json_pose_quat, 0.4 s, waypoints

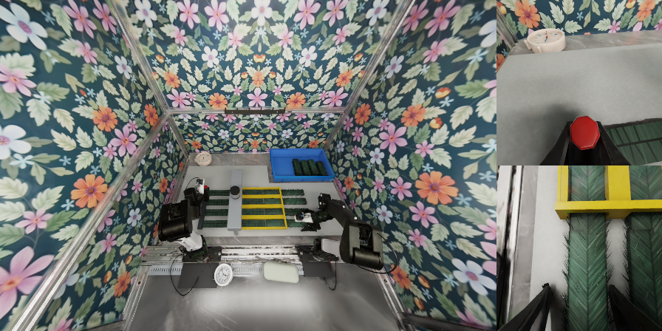R 143 -251 35, -4 52 -85, 100 2 -3, 62. L 367 342 63, 89 -13 -45, -14 -99 0, 25. Camera -119 63 898, 63 0 -77, -1 -100 0
{"right": {"position": [0.143, -0.251, 0.035], "rotation": [0.203, -0.678, -0.683, -0.178], "gripper": 0.062}, "left": {"position": [0.367, 0.342, 0.063], "rotation": [0.037, 0.848, -0.060, 0.525], "gripper": 0.025}}

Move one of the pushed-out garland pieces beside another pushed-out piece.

{"right": {"position": [0.151, -0.249, 0.029], "rotation": [0.202, -0.678, -0.681, -0.189], "gripper": 0.045}, "left": {"position": [0.370, 0.338, 0.065], "rotation": [0.045, 0.847, -0.071, 0.525], "gripper": 0.012}}
